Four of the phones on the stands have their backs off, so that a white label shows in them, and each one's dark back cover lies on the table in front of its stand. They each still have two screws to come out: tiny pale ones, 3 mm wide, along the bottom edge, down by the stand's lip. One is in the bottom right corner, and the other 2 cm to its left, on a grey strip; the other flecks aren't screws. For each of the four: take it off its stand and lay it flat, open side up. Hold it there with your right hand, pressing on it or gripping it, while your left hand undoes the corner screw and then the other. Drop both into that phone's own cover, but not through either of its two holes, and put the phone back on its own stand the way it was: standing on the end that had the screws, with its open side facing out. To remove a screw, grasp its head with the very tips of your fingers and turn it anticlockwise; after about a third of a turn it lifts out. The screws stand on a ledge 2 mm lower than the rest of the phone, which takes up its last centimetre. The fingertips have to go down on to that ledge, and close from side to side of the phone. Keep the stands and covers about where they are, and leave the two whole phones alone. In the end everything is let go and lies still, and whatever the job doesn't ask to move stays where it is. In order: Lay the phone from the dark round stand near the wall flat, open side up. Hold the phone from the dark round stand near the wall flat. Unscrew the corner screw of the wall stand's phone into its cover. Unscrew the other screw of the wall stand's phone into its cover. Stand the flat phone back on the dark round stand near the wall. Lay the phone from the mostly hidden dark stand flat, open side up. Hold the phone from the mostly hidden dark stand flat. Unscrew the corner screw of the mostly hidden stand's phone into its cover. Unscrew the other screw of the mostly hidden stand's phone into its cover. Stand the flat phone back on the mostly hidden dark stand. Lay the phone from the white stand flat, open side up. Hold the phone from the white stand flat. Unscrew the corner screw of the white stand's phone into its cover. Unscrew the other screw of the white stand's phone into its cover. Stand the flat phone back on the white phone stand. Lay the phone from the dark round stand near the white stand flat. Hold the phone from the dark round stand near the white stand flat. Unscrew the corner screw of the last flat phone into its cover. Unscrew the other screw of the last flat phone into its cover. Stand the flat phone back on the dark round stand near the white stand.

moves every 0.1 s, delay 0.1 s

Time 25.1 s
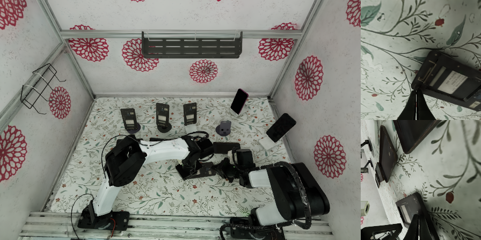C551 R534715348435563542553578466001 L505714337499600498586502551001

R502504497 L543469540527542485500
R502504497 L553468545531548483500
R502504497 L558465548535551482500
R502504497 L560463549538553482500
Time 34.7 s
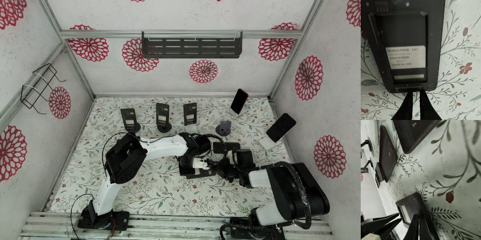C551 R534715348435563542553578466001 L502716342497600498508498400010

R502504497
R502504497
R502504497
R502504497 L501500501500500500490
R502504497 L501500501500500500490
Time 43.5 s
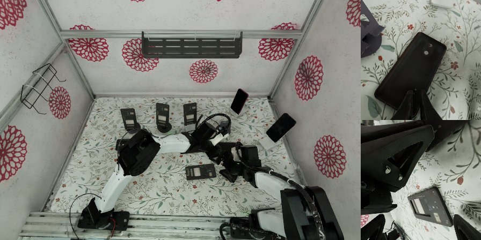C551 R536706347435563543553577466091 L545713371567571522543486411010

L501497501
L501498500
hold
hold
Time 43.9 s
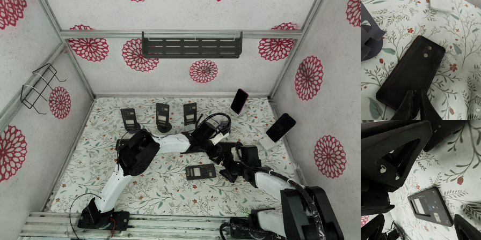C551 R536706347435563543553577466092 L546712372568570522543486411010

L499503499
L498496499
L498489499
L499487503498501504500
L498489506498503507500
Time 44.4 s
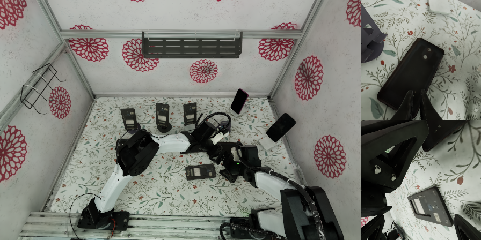C551 R536705347435563542553577466092 L546711372569569523543487411010

L499500511496505510500
L497517515494505513500
R502496501499503499500 L483534516494501517500
R503493502497506498500 L470549513493496520500
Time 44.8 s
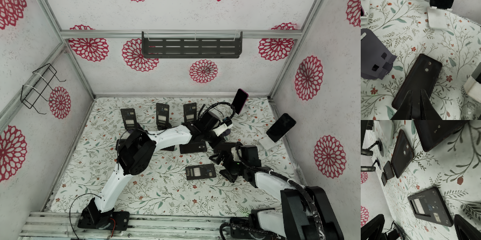C551 R536706347436563543553577465092 L549700378568569523541490409010

R505493504491514495500 L455539509497489518500
R505495504485521493500 L450519512504482513500
R502501500477528491500 L436499511510476510500
R503506497471534489500 L430470514516471505500
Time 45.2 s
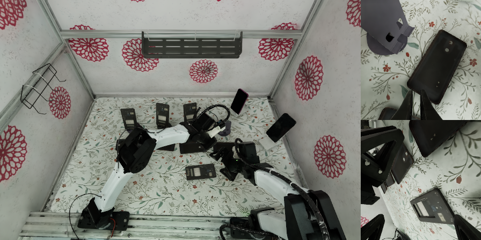C551 R536703349444570544552571453092 L536711379553580527550496413010

R500510493465538486500 L427450519521468500500
R500514491460540484500 L425447522522467498500
R500516486459537483500 L421457523521467497500
R502517482460534483500 L419469521519468497500
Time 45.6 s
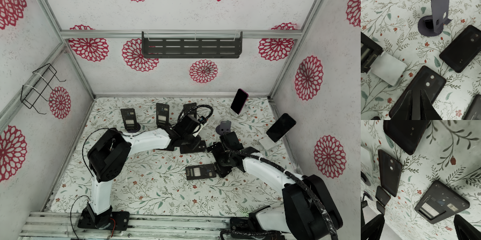C551 R531702350461585535542550425092 L516698380543575550568510427010

R505517479465529484500 L417476522517470495500
R506516478468524484500 L418477523517471493500
R507514479475517487500 L419476525518473490500
R506513482481511489500 L419476526518474489500
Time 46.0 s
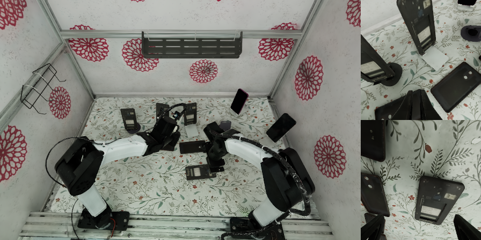C551 R527706351481598510521514403092 L486688385526561575587518455010

R506512483488506492500 L418479526518475489500
R505512486492503495500 L418481525518476489500
R505509488495502496500 L424486523516479490500
R506507489496501496500 L430488520514481492500
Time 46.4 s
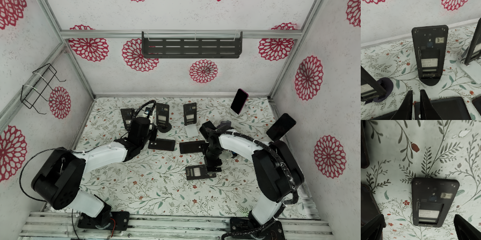C551 R527708350485599502515505401092 L457682391510546588597514482010

R505507489496501496500 L443491517511485493500
R506507489496500496500 L453494514509488494500
R506507489496500496500 L467498510506492495500
R506507489496500496500 L476501508504495496500
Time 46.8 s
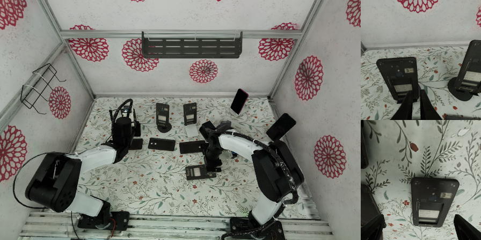C551 R527708350485599502514504401092 L437680396495535593600509502010

R506507490496500496500 L485502506502497497500
R506506490496500497500 L489504505501498498500
R505505492497500498500 L495505504
R503502495 L498506503
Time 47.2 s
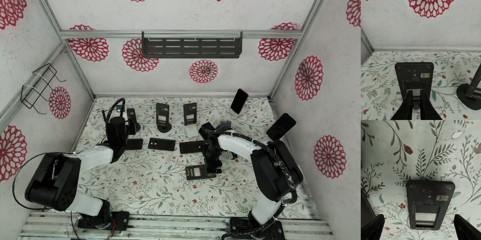C551 R527710348487599500514502401092 L431678397492532594600507506010

R502500498 L500508502
L500508502
L500508502
L499508502
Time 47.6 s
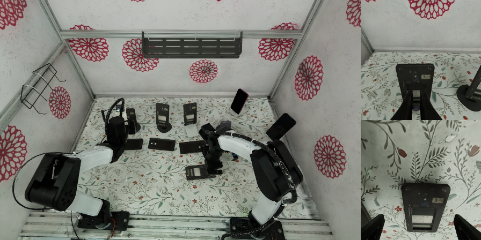C551 R528710347489599499514500401092 L431678397492531595600506506010

L499509501
L499507501
L500504500
hold
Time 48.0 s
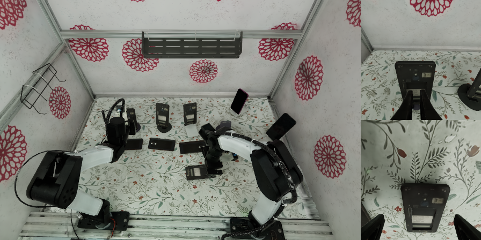C551 R528710347489599499514500401092 L431680398492533594600506506010

hold
hold
R499504500501502501500
R498509498502503501500
R499515498502503501500
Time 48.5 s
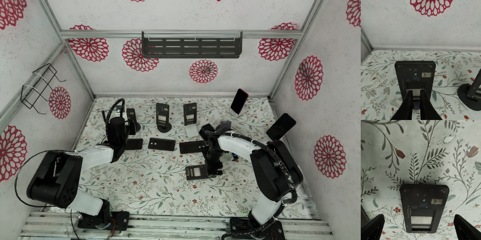C551 R528711347489599498514500401092 L431680398492533594600506506010

R497518500503503502500
R496514503503502502500
R495512504502501501500
R495507505
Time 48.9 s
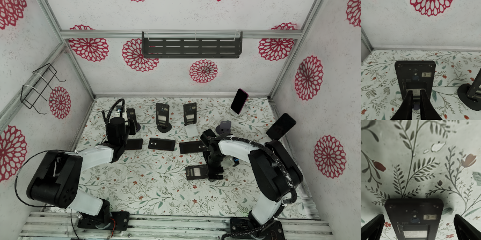C551 R530716344489599498511499401092 L431680398492533594600506506010

R495506504
R496505502
R497504502
R497504501
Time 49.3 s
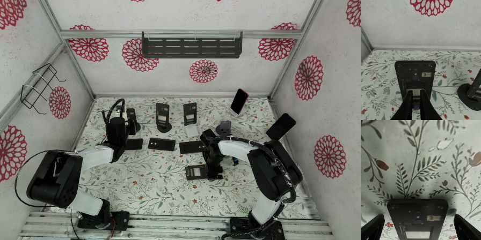C551 R529717345488599499511500401092 L431680398492533594600506506010

R497504501
R498504501
R499502501
hold
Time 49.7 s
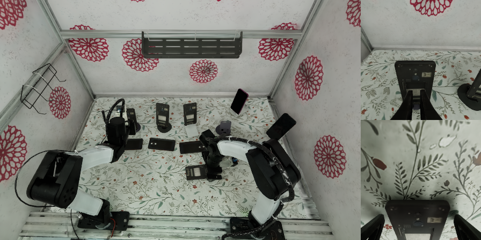C551 R529718345488599499511500401092 L431680398492533594600506506010

hold
hold
hold
R500500500500500500460 L500500500500500500540
R500500500500500500460 L500500500500500500540
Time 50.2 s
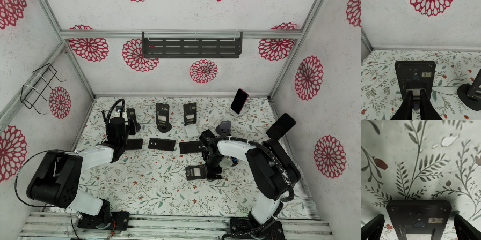C551 R529718345488599499511500401083 L431680398492533594600506506020

R500500500500500500460 L500500500500500500540
R500500500500500500460 L500500500500500500540
R500500500500500500460 L500500500500500500534
R500500500500500500460 L500500500500500500514
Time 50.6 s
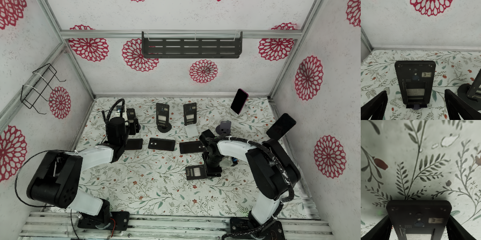C551 R529718345488599499511500401070 L431680398492533594600506506085

hold
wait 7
R500493500
R500486500
R502472502502498498490
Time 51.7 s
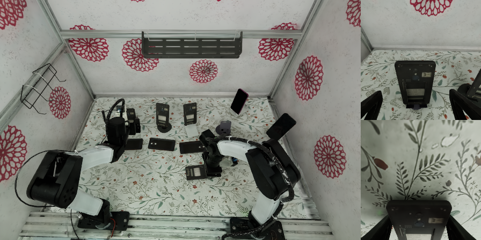C551 R529718345488599499511500401070 L431680398492533594600506506093

R504458505504496497490
R510447517511488490490
R517443526517481484490
R523446536524472476490
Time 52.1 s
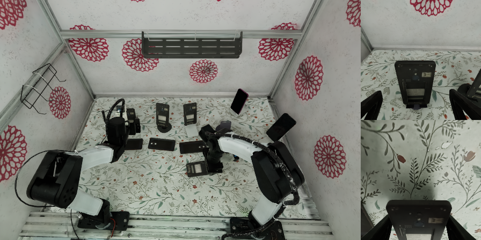C551 R530711347492600501513502401070 L431680398492533594600506506093

R528448542528467471490
R527447551533463468490
R523442560537461467490
R518437566541460468490
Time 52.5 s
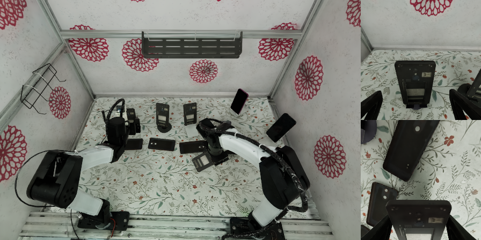C551 R537697358514595528548518414070 L431680398492533594600506506093

R514434568544459469490
R516432564544460467490
R516427564546462466490
R517425562547465468490
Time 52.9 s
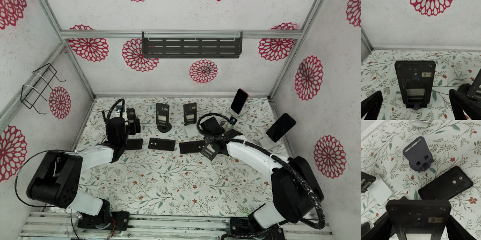C551 R541687373518574565584523450070 L431680398492533594600506506093

R516423557547466470490
R513432550541470475490
R509439544535472480490
R505454539527478486490
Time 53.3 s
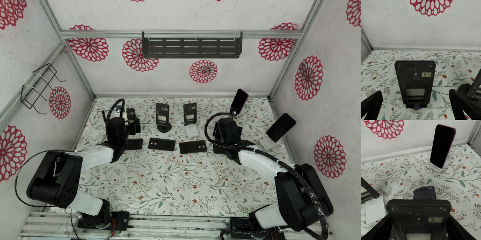C551 R550679386512549587598507483070 L431680398492533594600506506093

R505471536519484490490
R502486529511490495490
R500492524507494498490
R497483520508496500490
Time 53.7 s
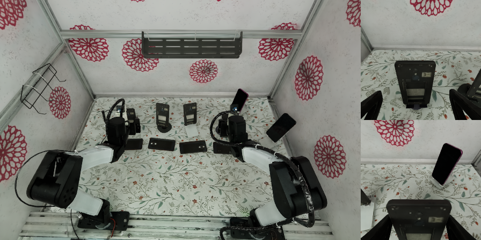C551 R554681394505543590600497496070 L431680398492533594600506506093

R497475520510497501490
R497467520512497502490
R498463518513498503490
R498464516513498503490
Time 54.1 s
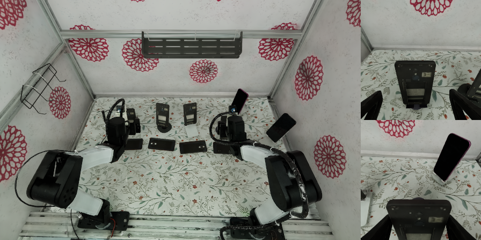C551 R554685395504546589600495498070 L431680398492533594600506506093

R497464515513498502490
R498464515513498502490
R498464515513498502490
R498467514512499503490
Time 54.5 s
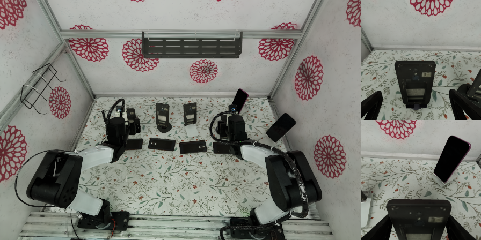C551 R554685395504545589600495498070 L431680398492533594600506506093

R498474510510499502490
R498483505507499501490
R499491502504500501490
R500495500
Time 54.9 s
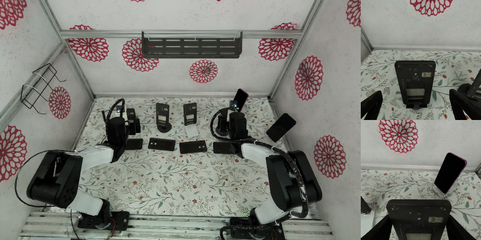C551 R553677399502537593600497499070 L431680398492533594600506506093

R501498499
hold
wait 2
R501501500 L500500505501500500500
R500502502 L499500509502500499500
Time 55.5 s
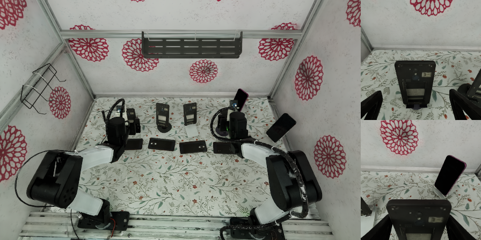C551 R553677399501535594600498499070 L431680398492533594600506506093

R501504505 L498504518503500500500
R501506508 L496503526504500500500
R501511510 L498499528504500500500
R500516511 L500491527505501500500
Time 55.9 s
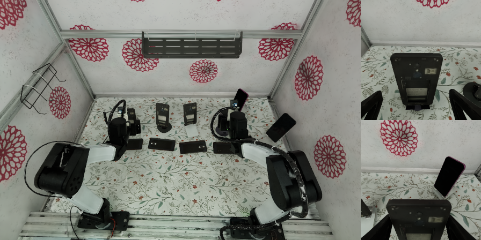C551 R554676400502534594600498499070 L429687401491536593600506507093

R499520509 L502484522506501500500
R499520507 L501485517506501500500
R499518504 L501487512505501500500
R500518502 L501488509504501500500
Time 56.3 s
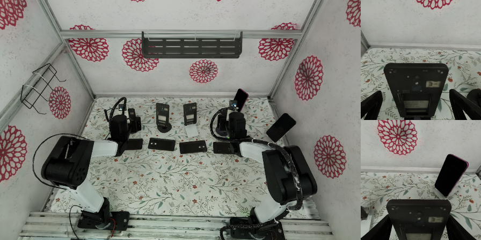C551 R554679402502534594600498499070 L429687406491534594600505508093

R500519501 L501488508504501500500
R500522499497500499490 L501487508504501501500
R500523498496500499490 L501488508503501501500
R501522497495500499490 L501489508503501501500
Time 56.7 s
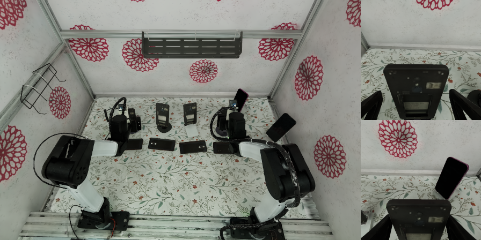C551 R554679403502531595600499498070 L429687406491533594600505507093

R500521497495500499490 L501490506
R500521497495500499490 L501495503
R500521497495500499490
R500519497495499499490
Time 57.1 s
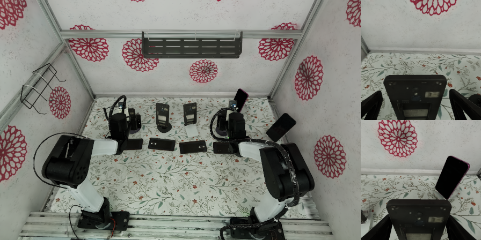C551 R554680403502532595600498498070 L429684408492531595600506507093

R500512497497499499490
R500504498
hold
hold
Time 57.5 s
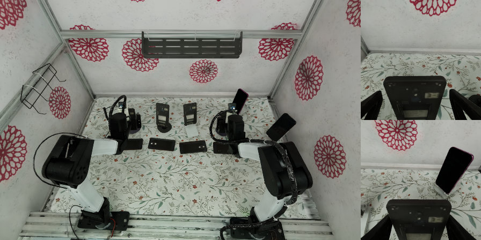C551 R554684402502535594600498499070 L429684408492531595600506507093

hold
hold
hold
R500500500500500500524 L500501500500500500460
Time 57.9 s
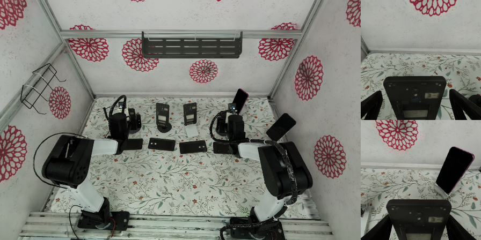C551 R554684402501536593600498499070 L429684408492531595600506507093

R500499500500500500524 L500501500500500500460
R500499500500501500521 L500500500500500500460
L500500500500500500460
L500500500500500500460
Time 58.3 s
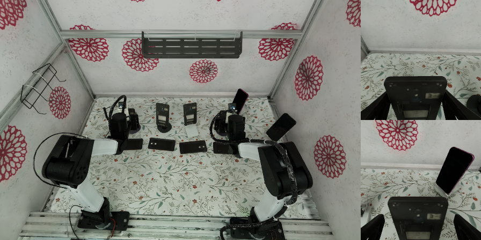C551 R554684402501535594600498499092 L429684408492531595600506507070

L500501500500500500460
hold
hold
hold
hold
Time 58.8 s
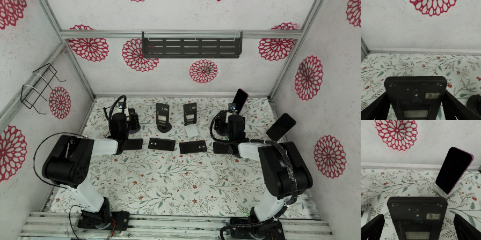C551 R554684402502535594600498499092 L429684408492531595600506507070

L500497500
L500493500
L501485500
L501476500
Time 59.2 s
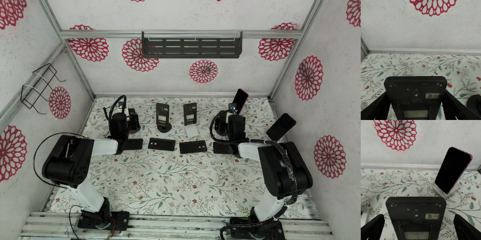C551 R554684402503535594600497498092 L429684408492531595600506507070

L502473499
L502471499
L501479498
L500489497
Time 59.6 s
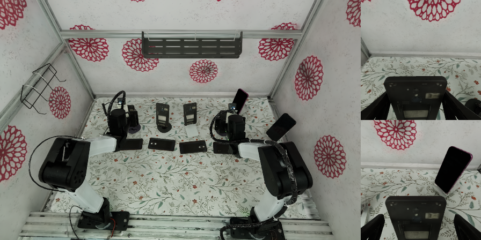C551 R554685402503536593600497498092 L430679409492531595600506507070

L500493497
L501492497
L501490497
R500498501 L500490498
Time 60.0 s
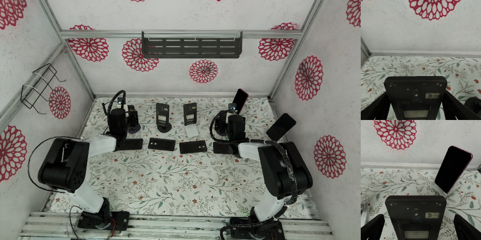C551 R554685402503536593600497498092 L430679409492532594600506507070

L499491499
L499496500
hold
hold
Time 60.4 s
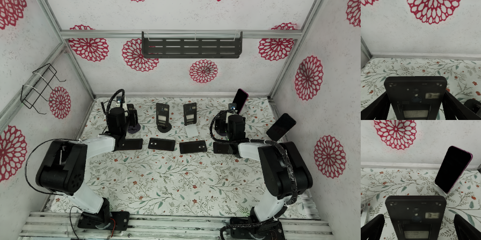C551 R554685402503536593600497498092 L429676409492531595600506507070

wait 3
R500498495 L500498494
R499496490499499501500 L501495488
R496495479495498504500 L504491476499501500490
R494495469491497508500 L507493466497502502490
R487504464482494514500 L517507459489508507490
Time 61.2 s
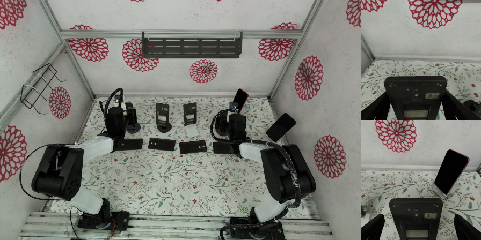C551 R554680400502535594600499498092 L430671405491528596600506507070

R481516463473491519500 L524520457482513513490
R477527462462488523500 L534537454473520520490
R477527462456487526500 L542551451466526525490
R481525461455488526500 L549558448460530528490
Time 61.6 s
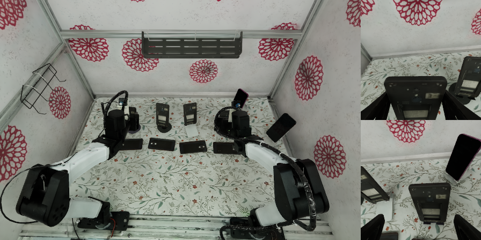C551 R549678393487552585598518504092 L438669394500538593599516494070

R483526458454488525500 L551556446458532529490
R484531459456490522500 L551553443458533530490
R486535461458491520500 L549558440456534531490
R489534464463493516500 L545563435454534532490
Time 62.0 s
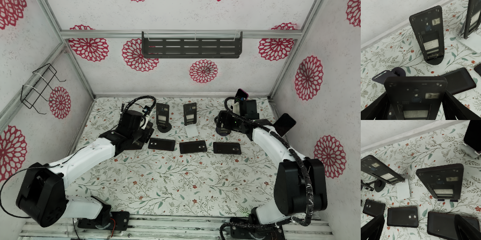C551 R547678387467572562592540502092 L457679381513567573584531456070

R491528468469495513500 L542560432454534533490
R493521474477496509500 L539556430454534533490
R494517478482497507500 L537552429455534533490
R495514482487497505500 L530549432457531532490
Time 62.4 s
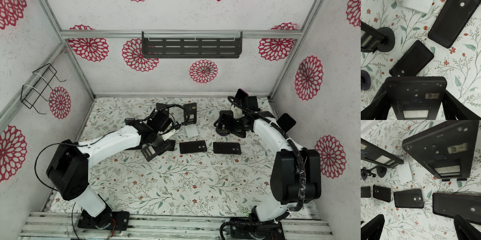C551 R546682383458580544587549494092 L474690368511590542557529423070

R496513486490498504500 L523545434459528531490
R496512489492498503500 L513542445467522526490
R496511491493498503500 L507539455473517522490
R497511491493498503500 L501537470482511514490
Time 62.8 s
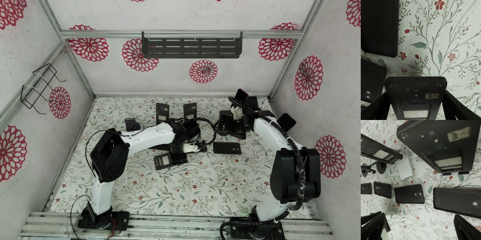C551 R546683380456581539586550492092 L492704354494599508523509403070

R497510493494498502500 L501535484489506507490
R498506495496499501500 L495530488492503505490
R499502497 L493526489494502504490
L487526485492501507490
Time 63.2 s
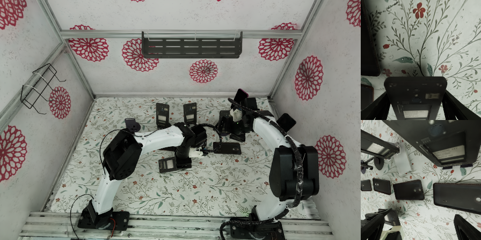C551 R545686378454582533585551489092 L497710352493600504516505401070

L483527483491501508490
L482525483491501509490
L482524482491501509490
L482522482491501509490
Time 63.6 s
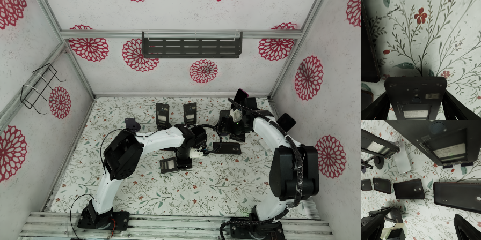C551 R545686378454582533585552489092 L497712353494600505516506401070

L481521482491501509490
L481520482491501509490
L481520482491501509490
L481519482491501509490
